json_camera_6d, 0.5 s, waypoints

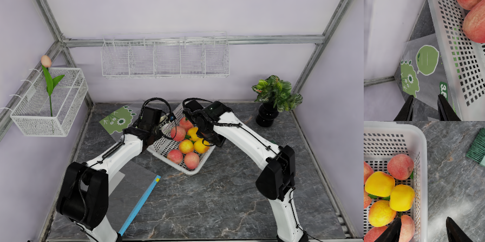R 133 67 857, 27 28 92, 84 40 -37, 61. L -138 25 906, -12 -15 98, 47 86 19, 29. Camera 872, 0 -64 -77
{"right": {"position": [0.133, 0.067, 0.857], "rotation": [0.473, -0.872, 0.124, 0.837, 0.402, -0.371], "gripper": 0.061}, "left": {"position": [-0.138, 0.025, 0.906], "rotation": [0.873, -0.487, 0.031, 0.474, 0.861, 0.187], "gripper": 0.029}}

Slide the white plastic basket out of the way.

{"right": {"position": [0.133, 0.105, 0.909], "rotation": [0.482, -0.868, 0.120, 0.831, 0.410, -0.375], "gripper": 0.060}, "left": {"position": [-0.138, 0.025, 0.906], "rotation": [0.872, -0.488, 0.029, 0.475, 0.860, 0.186], "gripper": 0.028}}
